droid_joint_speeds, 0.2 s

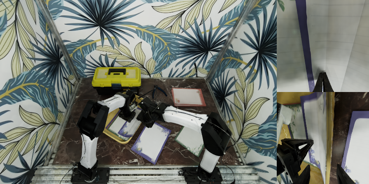R joints 48 104 75 -35 -4 80, 278 29 99, 22 38 -90, -47 -77 -44, 46. L joints -27 117 81 -53 11 3, 319 105 23, -10 -18 -98, -49 -85 20, 0. Camera -112 55 883, 62 -1 -78, -1 -100 1

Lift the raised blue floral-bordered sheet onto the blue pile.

[0.01, 0.01, 0.02, -0.01, 0.00, 0.01, 0.97, 0.01, 0.00, 0.00, 0.02, 0.02, 0.01, 1.00]
